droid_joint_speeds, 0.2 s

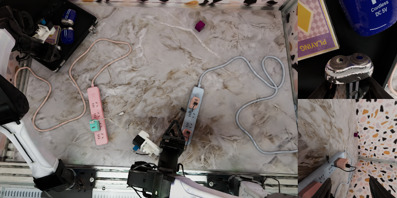R joints 83 98 57 -56 67 10, 185 -64 136, 91 -16 -38, 37 -11 92, 60. L joints 18 141 120 -63 11 35, 484 437 32, 18 -16 -97, -30 -95 10, 56. Camera 132 8 769, 23 2 -97, 4 -100 -1

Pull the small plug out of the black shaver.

[0.00, 0.00, 0.00, 0.00, 0.00, 0.00, 0.36, 0.00, 0.01, 0.04, -0.03, 0.00, 0.00, 0.58]
